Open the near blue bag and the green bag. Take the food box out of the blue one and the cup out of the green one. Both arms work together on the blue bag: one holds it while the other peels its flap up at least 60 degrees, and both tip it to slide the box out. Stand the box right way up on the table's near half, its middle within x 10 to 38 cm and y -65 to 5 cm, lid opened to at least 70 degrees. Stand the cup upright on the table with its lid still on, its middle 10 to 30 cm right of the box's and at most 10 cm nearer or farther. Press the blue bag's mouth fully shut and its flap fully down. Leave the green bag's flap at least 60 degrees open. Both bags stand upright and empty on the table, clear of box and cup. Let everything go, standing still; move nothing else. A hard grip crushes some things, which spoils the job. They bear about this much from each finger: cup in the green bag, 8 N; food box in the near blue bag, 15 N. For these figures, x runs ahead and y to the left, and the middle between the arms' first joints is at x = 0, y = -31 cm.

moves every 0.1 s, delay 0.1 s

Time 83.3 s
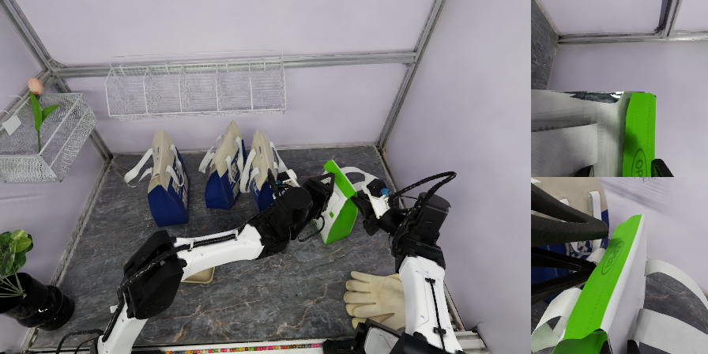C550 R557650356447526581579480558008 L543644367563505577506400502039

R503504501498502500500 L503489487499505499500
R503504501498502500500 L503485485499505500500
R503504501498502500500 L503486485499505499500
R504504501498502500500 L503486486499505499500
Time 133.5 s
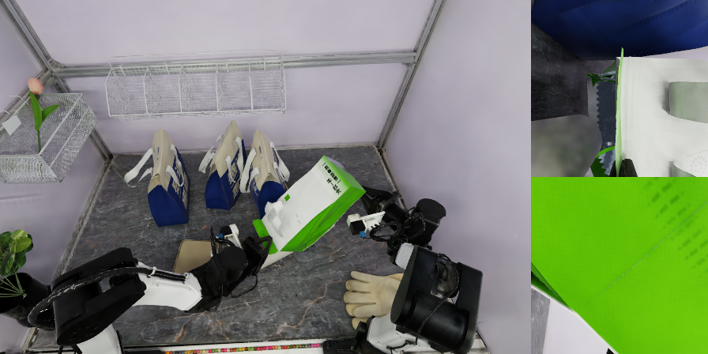C550 R566658369443505582493400501000 L502682344559528576528405514002

R522533504492516505500 L527446503504503490499
R517522500498516501500 L523430501504503489499
R512517497499514500500 L520419500505504488499
R508518497497511501500 L519425498506504486499
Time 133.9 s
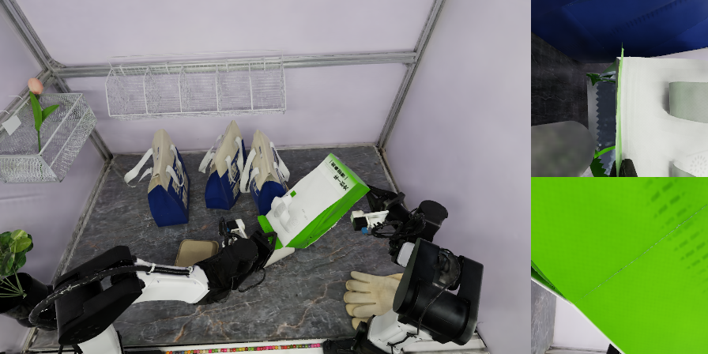C550 R571660371452505587493400502000 L505680346556534576533407517002

R507517497496510501500 L520423498506504484499
R507521496494509503500 L520431498507504482499
R505516495493507502500 L520421498507505481499
R502519495492505503500 L519426498508505480499
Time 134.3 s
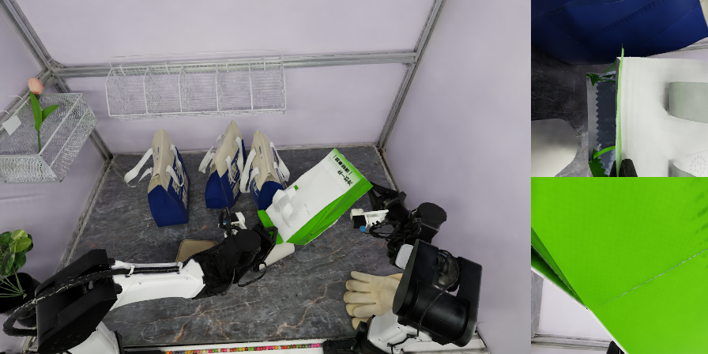C550 R573657372458500591489401495000 L505673346554539575538409519002

R502521495491505504500 L519430498508504480499
R500521495490504503500 L519422498508504479499
R501524496489504503500 L520425498508504479499
R501524495490503503500 L520427498509504478499
